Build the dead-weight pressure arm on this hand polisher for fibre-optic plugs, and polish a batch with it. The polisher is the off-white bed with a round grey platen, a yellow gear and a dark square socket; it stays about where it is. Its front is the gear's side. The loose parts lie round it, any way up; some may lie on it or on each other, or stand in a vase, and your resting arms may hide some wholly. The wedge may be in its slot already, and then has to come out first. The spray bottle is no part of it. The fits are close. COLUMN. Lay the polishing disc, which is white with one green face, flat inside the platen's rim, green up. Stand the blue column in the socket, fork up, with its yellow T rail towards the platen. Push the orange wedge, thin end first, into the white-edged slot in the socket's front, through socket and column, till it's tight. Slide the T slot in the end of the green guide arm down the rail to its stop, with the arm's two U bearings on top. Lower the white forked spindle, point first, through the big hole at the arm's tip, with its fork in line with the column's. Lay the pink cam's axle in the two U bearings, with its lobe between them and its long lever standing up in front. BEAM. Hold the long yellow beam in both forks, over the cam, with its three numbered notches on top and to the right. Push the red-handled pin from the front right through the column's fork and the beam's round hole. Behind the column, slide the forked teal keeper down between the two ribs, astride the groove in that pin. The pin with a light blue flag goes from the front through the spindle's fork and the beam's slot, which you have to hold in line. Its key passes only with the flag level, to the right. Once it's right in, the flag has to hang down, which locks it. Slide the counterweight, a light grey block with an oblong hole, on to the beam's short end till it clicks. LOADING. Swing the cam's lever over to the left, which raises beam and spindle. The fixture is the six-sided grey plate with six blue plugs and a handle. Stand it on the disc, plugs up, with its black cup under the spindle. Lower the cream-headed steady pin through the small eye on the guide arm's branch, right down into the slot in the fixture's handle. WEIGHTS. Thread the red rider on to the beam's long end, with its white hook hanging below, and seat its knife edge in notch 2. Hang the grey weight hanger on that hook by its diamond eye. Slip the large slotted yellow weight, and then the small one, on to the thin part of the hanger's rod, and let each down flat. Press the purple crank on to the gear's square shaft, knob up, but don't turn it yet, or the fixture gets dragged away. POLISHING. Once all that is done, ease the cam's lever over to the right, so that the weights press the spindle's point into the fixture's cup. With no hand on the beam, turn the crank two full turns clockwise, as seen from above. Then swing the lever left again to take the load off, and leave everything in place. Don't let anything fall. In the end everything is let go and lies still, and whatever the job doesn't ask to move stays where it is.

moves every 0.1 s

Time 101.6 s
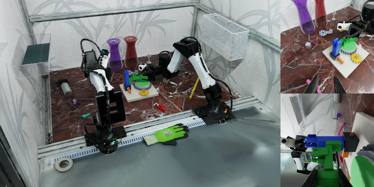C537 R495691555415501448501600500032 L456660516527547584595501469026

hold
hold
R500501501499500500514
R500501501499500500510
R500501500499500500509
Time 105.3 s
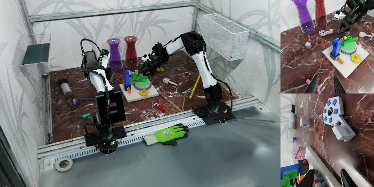C537 R497703583419556483546579540042 L456660516527547584595501469026

R522494490511492481500
R524494489510491481500
R526493488510490481500
R527492487509489481500
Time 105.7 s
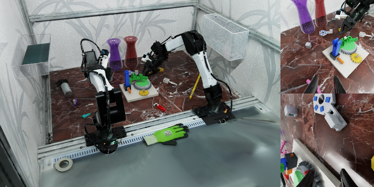C537 R502705581433572483556564552042 L456660516527547584595501469026

R528491487509489481500
R531489486509488479500
R534488484509486477500
R537486485509485476500
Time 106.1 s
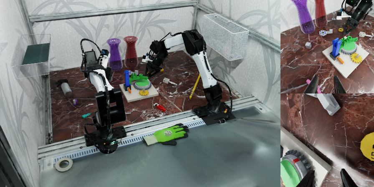C537 R509705579450585484561548564042 L456660516527547584595501469026

R540485484508485475500
R542485485507485475500
R543484485507485474500
R544481486507485474500
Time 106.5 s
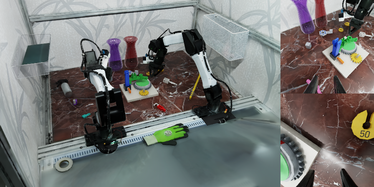C537 R517705577473595486560528575042 L456660516527547584595501469026

R545479486506484474500
R544477487505484475500
R540476489504486478500
R537478489503487480500
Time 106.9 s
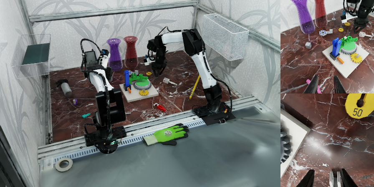C537 R525703576493599490554512583042 L456660516527547584595501469026

R529480490501491486500
R525484490501492489500
R522486490500494491500
R520488490500494492500
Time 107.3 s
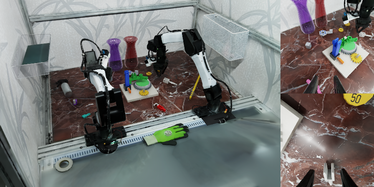C537 R529702576504600494549504587042 L456660516527547584595501469026

R521491488499494491500
R522493487498494491500
R522494486498494491500
R520493487498495492500
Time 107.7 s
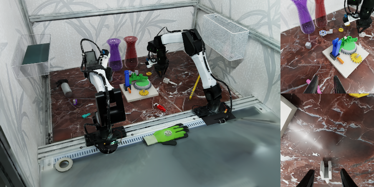C537 R532703576509599495546500589042 L456660516527547584595501469026

R517490487498496494500
R514488489498497496500
R512488489497498496500
R512488489497498497500
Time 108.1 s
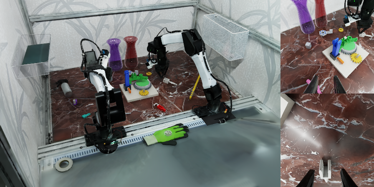C537 R533703575511599495544499590042 L456660516527547584595501469026

R512488489497498497500
R511489490498498497500
R508492492498499497500
R506498495498500498500
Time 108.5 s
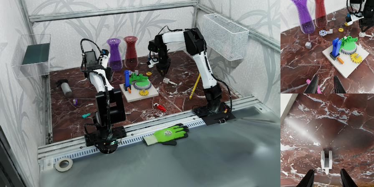C537 R535700573513599495543499590042 L456660516527547584595501469026

R503502497
R501503499
R500502500
R499502500
R499502501
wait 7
R501506501
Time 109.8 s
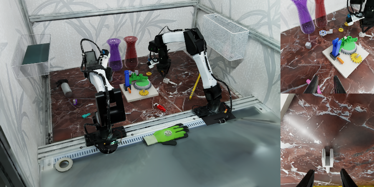C537 R536700572514599494543500590042 L456660516527547584595501469026

R502511501500500501500
R503516500501500502500
R502517501
R499510503502500503500
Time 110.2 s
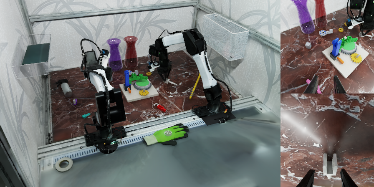C537 R537705571515598492543501590042 L456660516527547584595501469026

R496505506503500504500
R497504505503500504500
R499503503502500503500
R499502503502500503500
